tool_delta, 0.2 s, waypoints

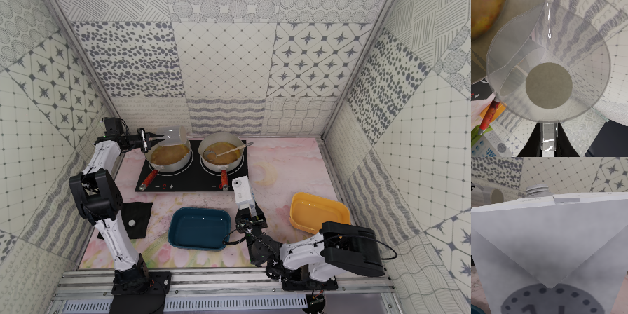R 52 691 340, -15 -3 99, 96 -26 14, 50. L -318 654 639, 81 30 50, -11 -77 63, 13. Camera 890, 1 78 63, 100 -1 0

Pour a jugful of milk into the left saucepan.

R501500500500500500457 L489507497492486498487
